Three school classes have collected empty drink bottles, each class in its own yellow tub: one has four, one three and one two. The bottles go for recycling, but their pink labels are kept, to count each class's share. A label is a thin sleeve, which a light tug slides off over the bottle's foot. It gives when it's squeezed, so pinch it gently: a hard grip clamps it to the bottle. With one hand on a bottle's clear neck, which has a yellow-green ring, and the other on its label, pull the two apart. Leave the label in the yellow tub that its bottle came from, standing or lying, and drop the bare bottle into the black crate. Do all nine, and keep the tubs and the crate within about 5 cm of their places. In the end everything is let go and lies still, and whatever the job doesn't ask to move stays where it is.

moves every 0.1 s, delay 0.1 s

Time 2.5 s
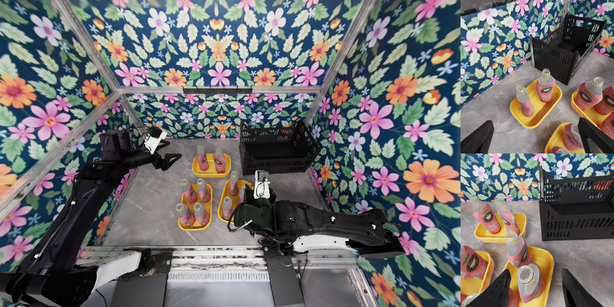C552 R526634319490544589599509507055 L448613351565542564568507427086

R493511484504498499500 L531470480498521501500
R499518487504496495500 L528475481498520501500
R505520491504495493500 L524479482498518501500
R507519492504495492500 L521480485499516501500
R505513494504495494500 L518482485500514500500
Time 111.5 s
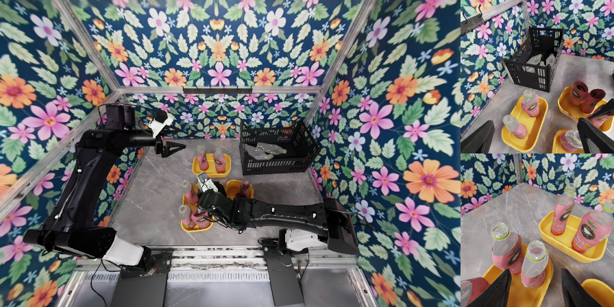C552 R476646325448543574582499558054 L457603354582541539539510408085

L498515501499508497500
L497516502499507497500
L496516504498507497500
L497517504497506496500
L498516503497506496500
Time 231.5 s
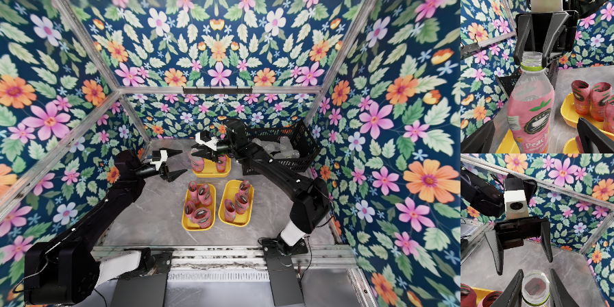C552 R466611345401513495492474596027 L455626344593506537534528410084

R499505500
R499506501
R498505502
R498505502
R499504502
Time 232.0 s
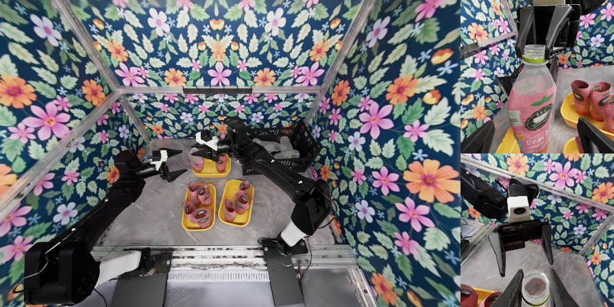C552 R467611345401513495492474596027 L455626344593506537534528410084

R499504502
R499504502
R499504502
R499504502
R499504502
R499504501
R499503501
R499502501
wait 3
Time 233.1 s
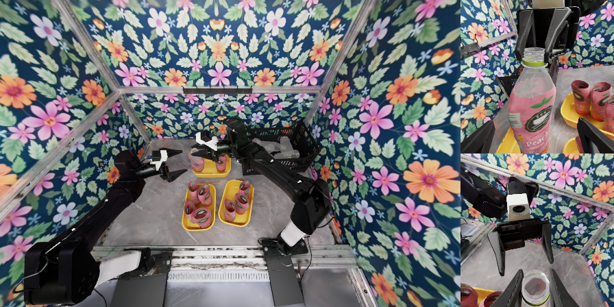C552 R466612345401514495492475596027 L455626344593506537534528410084

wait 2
L509504508500499500500
L517507516501498500500
L529509522
L536506524
L529497519503497499500
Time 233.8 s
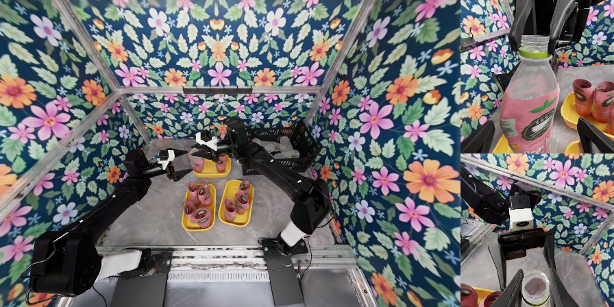C552 R466612346401514495492475596027 L461631348593508537534525409084

L524489516505498499500
L521486513506499498500
L516486511505500498495
L510488507504500499495
L503487505504499499492
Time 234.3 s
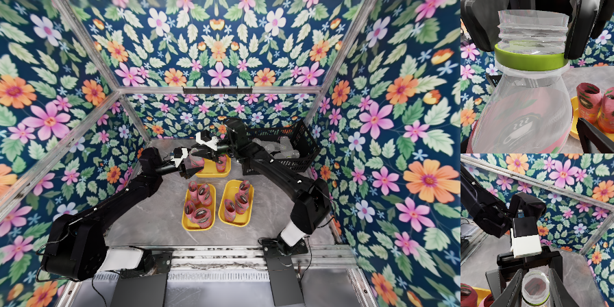C552 R466612346401514495492475596027 L470633352593509537534524409082

L502487504505499499492
L503488503504500499492
L503488502504500499492
L503489502504501499492
L502493501503501499492
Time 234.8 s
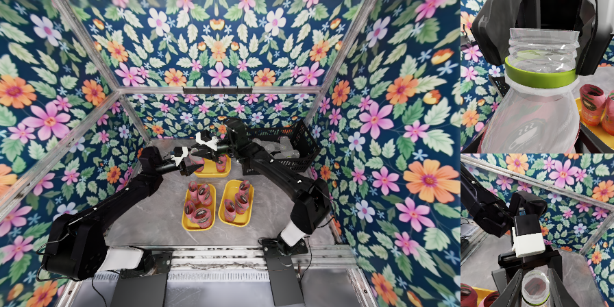C552 R466612346401514495492475596027 L471631353592508538535526410068

L501496501502500499492
L501497501502500499492
L500497500501500499492
L500497500501500499495
L500497500501500499495
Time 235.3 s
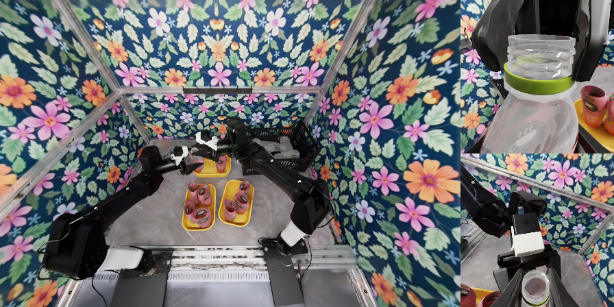C552 R466611346401513496492474596027 L471630353592507538535527410063

L500497500501500499506
L500498499
L500498499
L500498499
L499499499
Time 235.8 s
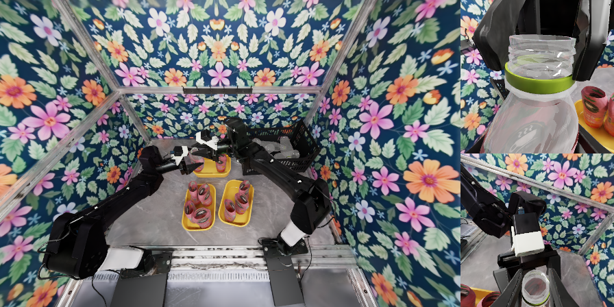C552 R466611346401513496492474596027 L471630353592507538535527410063

R500502499
R500502499
R500502499
R501499498498500499490 L499500499
R502496497497500498490 L499502499
R503488495497500498490 L498506501
R505480492497500498490 L498510502
R506472490497500498490 L497516504
R507466487 L496524506
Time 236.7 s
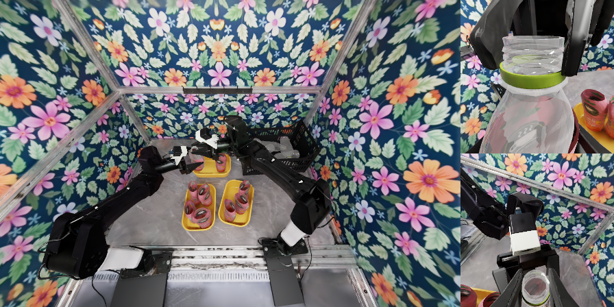C552 R467609346401514496493475597027 L471628352593503536534529410063

R508460485 L495532508497499503500
R509454482 L493541510495498504500
R509447480500498503490 L492549512492497505500
R509442479502497505490 L491555513488496506500
R507444481505497507490 L490556513486495506500
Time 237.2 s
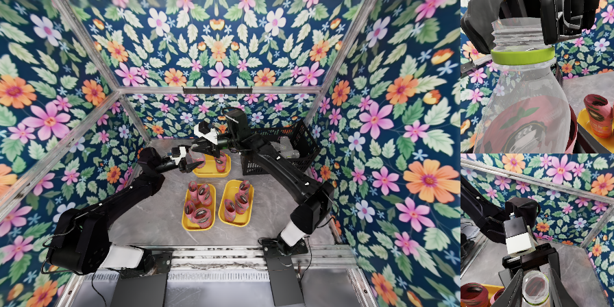C552 R468603344402520497493481598026 L472626352594497533532536412063

R507451484505497506490 L492549509488496506500
R507457487506498506490 L493543507489497505500
R506458488507498506490 L494540506490498505500
R505464490506498505490 L494537505490498504500
R504472491505498504490 L496533503492499504500
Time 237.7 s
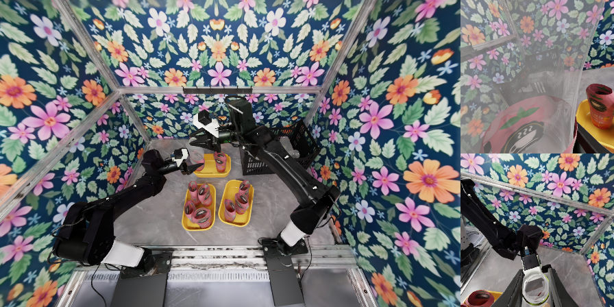C552 R470591341402517496493480598026 L471634355593501537534532412063

R503476493505499504490 L496530502493499504500
R502479495505499503490 L496530502492499504500
R501478495505499503490 L496530502492499504500
R502476495505499504490 L496530503492499504500
R501480496505499504490 L495530503492499504500
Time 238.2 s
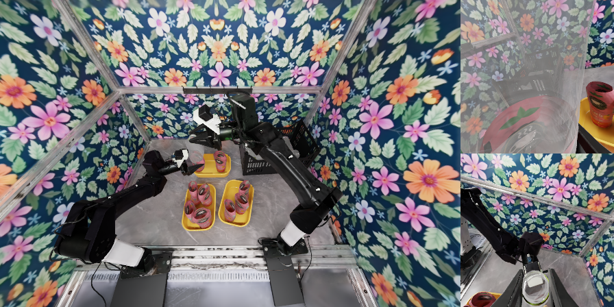C552 R471586339401517496492479598026 L470636355593501537534532412063

R500484497505499503490 L496529502492499504500
R500485497505499503490 L496528501493499504500
R500486497504499503490 L496527501493499504500
R500487497505499503490 L496527501493499504500
R500487498505499503490 L496524501493500503500
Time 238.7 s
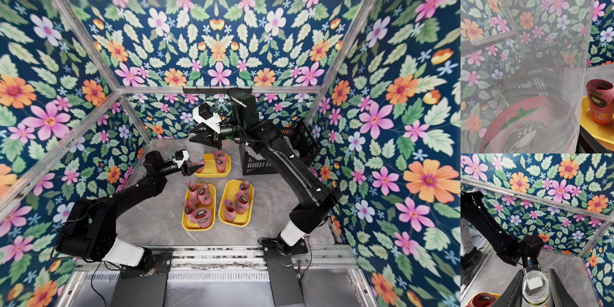C552 R471585339401516496492479598026 L470638356593502537534532412063

R500488498504499503490 L497517501494500502500
R499492498503499502490 L499510500495500501500
R499497499 L500505499497501501500
R499498499 L501502499
hold
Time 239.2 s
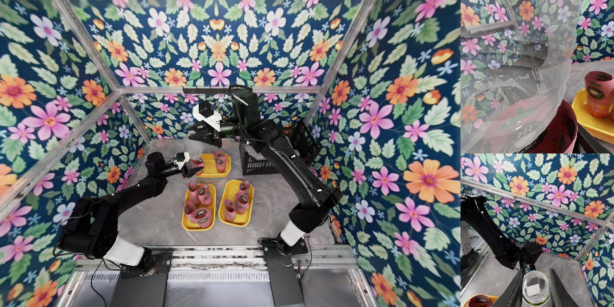C552 R471582338401515496493476597026 L469643356592507538535527410063

L501498499
L501497499
L501497500
L500497500
L500497500
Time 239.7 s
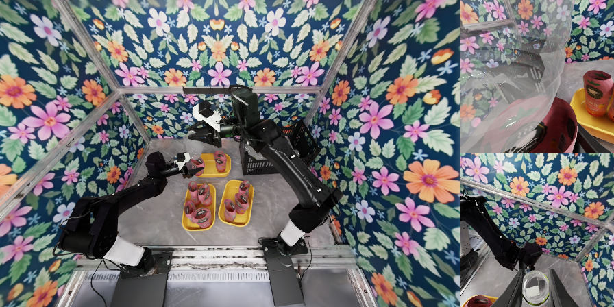C552 R471581338401514496492475597026 L469644356593507537534527410063

L500497500
L500497501
L500497501
L500497501
L500497501
L500497501
L500497501
L500497501
L500497501
L500497501
R511503506501503498490 L498494506499500499500
R521507511502507495490 L497491511498500498500
R533508517503510493490 L495490516496499497500
R543508520504514491490 L495495518494499497500
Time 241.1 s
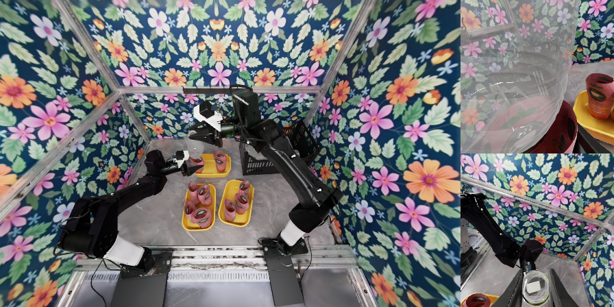C552 R474583341401517498494474596026 L469639359593505537534529411063

R548504519505515491490 L495498518492499497500
R550501516505515491490 L496499519493499497500
R550499515505515491490 L496500519493498497500
R550502516505516491490 L497502519492498496500
R537504510503512492490 L498504514493498497500
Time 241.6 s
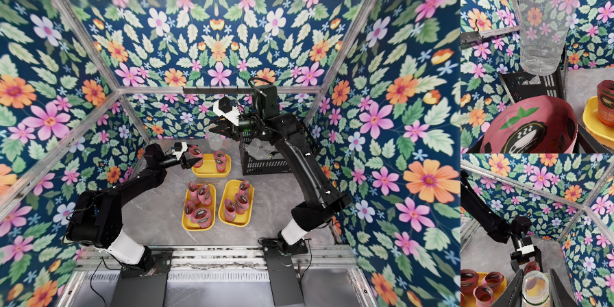C552 R489583350404523514506468594026 L467637366592503539537524410063

R537506510502512492490 L498506516494497496500
R539505512502513492490 L498506519495496496500
R546505517503515491490 L498507524495494495500
R537505513502513492490 L497505520496494496500
R536507513501512492490 L497507521496493496500
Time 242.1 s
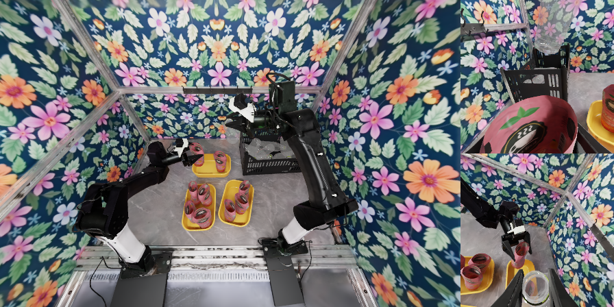C552 R503583357409528529517461591026 L467639371592502540539516409063

R537510516500513492490 L498510524496493495500
R543513521500515492490 L498514529495492495500
R535514519499513493490 L498513523496493496500
R534516520499512492490 L499511519496493497500
R537515521499513492490 L500508517497494497500
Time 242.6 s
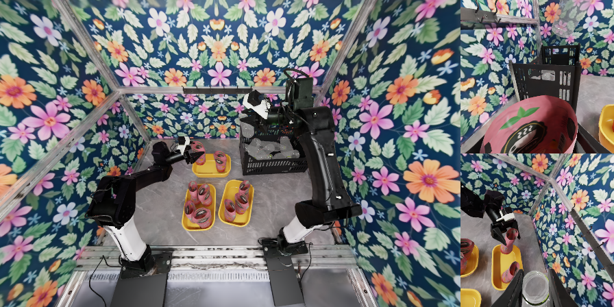C552 R515583362415532543526455586026 L467644379589501545545509411063

R544516525499515492490 L500510520497494497500
R536515520498512493490 L499511517497495497500
R534516519499512493490 L499513515497495497500
R536516520499512493490 L499511513497496498500
R544517523500514492490 L500510514497496498500
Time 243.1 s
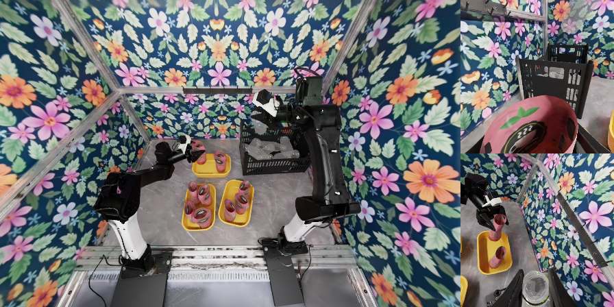C552 R527585370423535554533451580026 L466648384587501549549504413063

R536517520499512494490 L500508511498497498500
R535518521498512494490 L500511508498497498500
R537518522499512494490 L500514507498497499500
R544520527500514493490 L500516506498497499500
R537518523500512494490 L500514505
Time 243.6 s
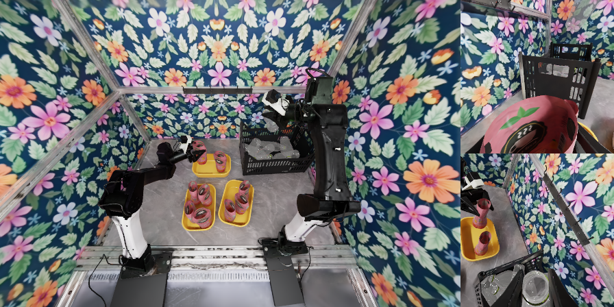C552 R540588377433538564540447574026 L466651387587501550550501413063

R536520523499512494490 L500516504
R538521523499512494490 L500518503
R545523527500513494490 L500523503
R537522522499511495490 L500520502
R536523522499511495490 L500522501
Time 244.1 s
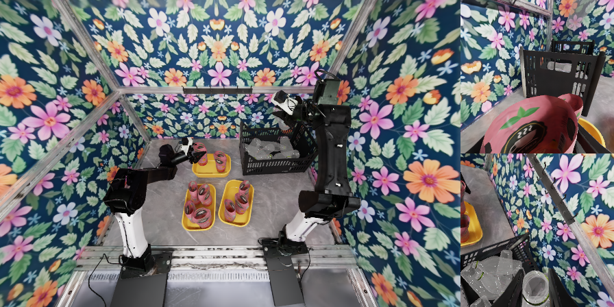C552 R553592385443540572546443568026 L466656388587501550550501413063

R536521522500511495490 L500522500
R539520522500511495490 L500525500
R538520521500511495490 L500526499498498500500
R533519518499509495490 L500525498497498500500
R527518514499508496490 L500523498497498500500
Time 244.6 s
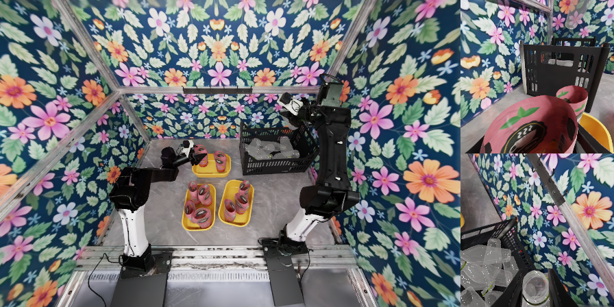C552 R563597392452541577550440563026 L466661389587500550550502413063

R524515512499507496490 L500522498498498500500
R522513510499507497490 L500521498497498500500
R521513509499507497490 L500520497497498500500
R520513508498507498490 L500519497497498500500
R520514507498506498490 L500519497497498500500
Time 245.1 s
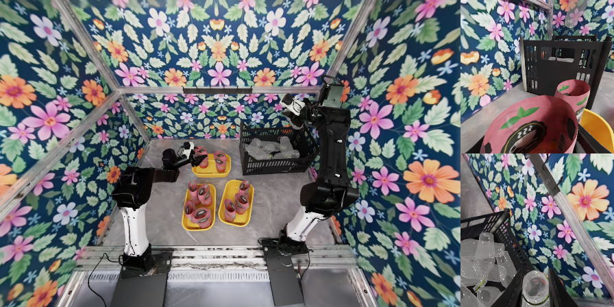C552 R568600395456542580550438560026 L466664389587500550550502413063

R520514507498506498490 L500520497497498500500
R519514507498506498490 L500519497497498500500
R516514506498505498490 L500517497497498500500
R514513504497505499490 L500515497497498500500
R513512503497504499490 L500515497497498500500
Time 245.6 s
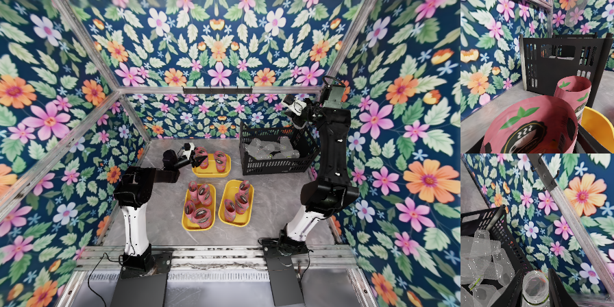C552 R570601397458541581551437559026 L466666389587500550550502413063

R512512503497504499490 L500515497497498500500
R512511503497504499490 L500513498497498500500
R511510502497504499490 L501507499
R510509501498504499490
R506508501498503499490 L502498499
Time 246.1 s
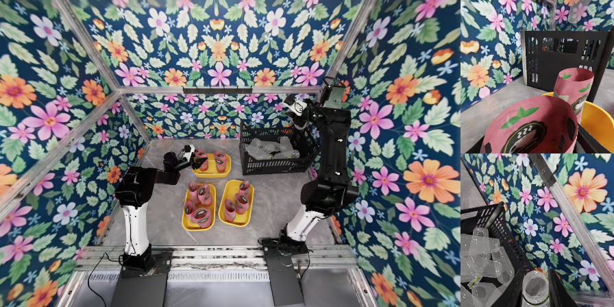C552 R572602397460542581552437558026 L466670388585502552552499415063

R503505500
R501497499
R499496499
R499496499
R499496498
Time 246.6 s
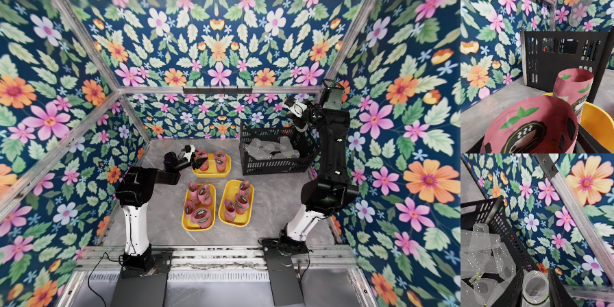C552 R574604398462544581553438559026 L466670388585502552552499415063

R499496498
R499496499
R499496499
R499496499
R499496499
R499496499
R499496499
R499497499
R499497499
R499498499
R499498499
R499498499
R499498499500500500527 L500499501500500500516
R499498499500500500527 L500499500500500500516
R499498499500500500523 L500499500500500500511
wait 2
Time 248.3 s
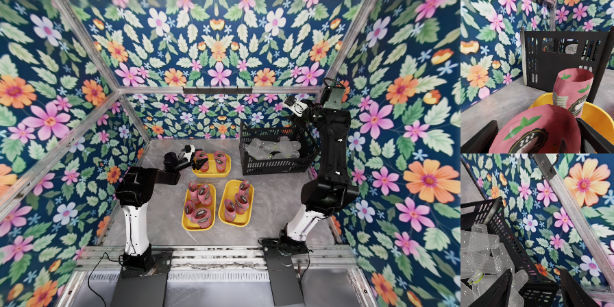C552 R574603398462544582552437558052 L466670388585502552552499415078

hold
R500498494499503504500 L495496497
R500495489499507507500 L490492493500501500500
R499492479498511511500 L480484488
R500491476497514513500 L475476485
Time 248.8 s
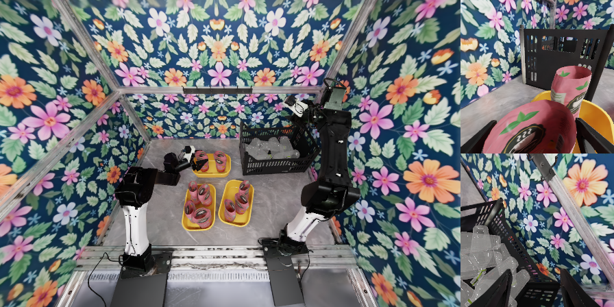C552 R573602395463543582556439557052 L466671387585503552552498415078

R502493483498512511500 L476476488
R503496486497512511500 L479480490
R504503490496511510500 L485487490
R504507490495511510500 L486491489
R504505491496510509500 L486491491
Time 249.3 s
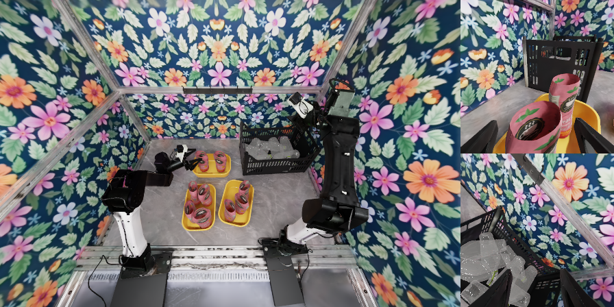C552 R573597386469540586568446549052 L458663383585501553553500415078

R504503493497509508500 L490492494
R503503495498507507500 L494495496
R503505497498507506500 L497498497
R503506498497506506500 L497499497
R502505498497506506500 L497499497
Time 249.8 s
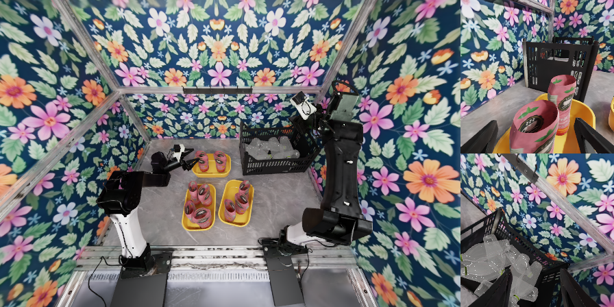C552 R573595381474539588576452544052 L456661382585501552552500415078

R502505498497505505500 L497499498
R501507500497504504500 L497498499
R501509501497503503500
R501512503497502503500
R501513504496502503500
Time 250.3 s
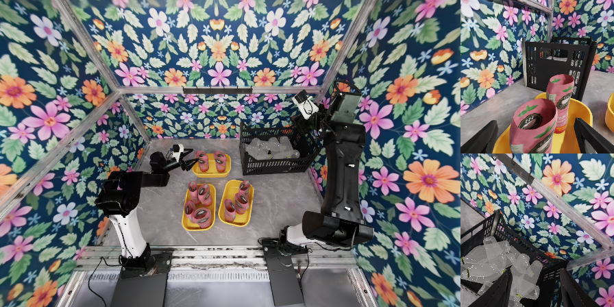C552 R573593379476538590579454541052 L455661381586501551551499414078

R501512505497502503500
R501510505497502502500
R501509504498501502500
R501505503
R501504503
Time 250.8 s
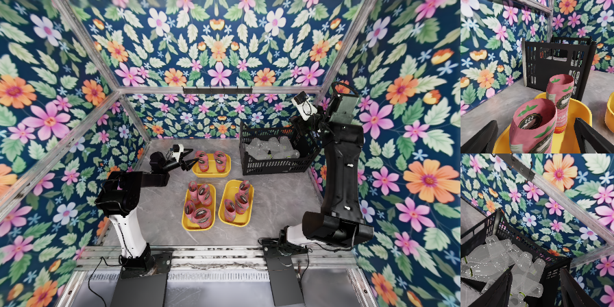C552 R573595379476539589580456541052 L455661381586501551551499414078

R501500502
R501499502
hold
hold
hold
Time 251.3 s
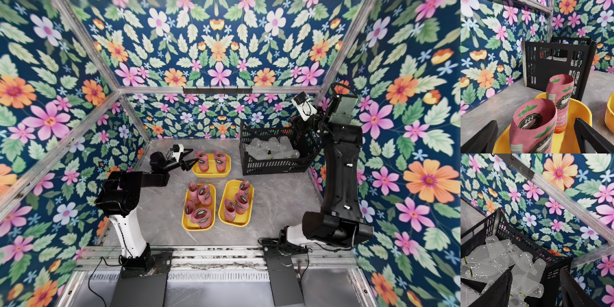C552 R573596380476539589581457540052 L455661381586501551551499414078

hold
hold
hold
hold
hold
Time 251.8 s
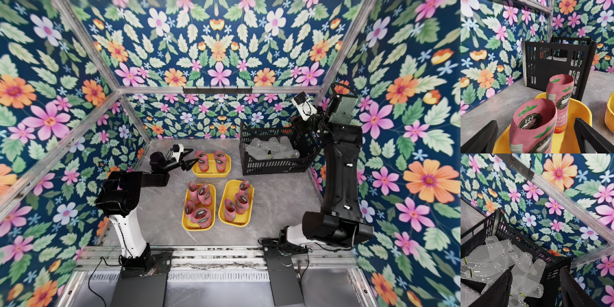C552 R573596380476539589581457540052 L455661381586501551551499414078

hold
hold
hold
hold
hold
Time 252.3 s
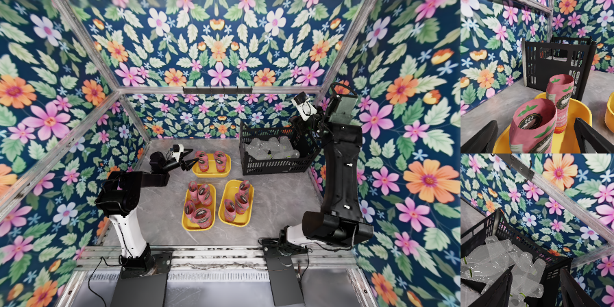C552 R573596380476539589581457540052 L455661381586501551551499414078

hold
hold
hold
hold
hold
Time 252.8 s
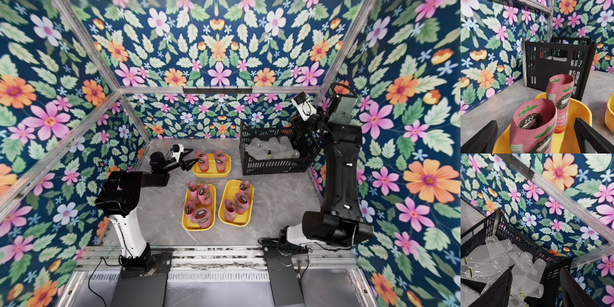C552 R573596380476539589581457540052 L455661381586501551551499414078

done
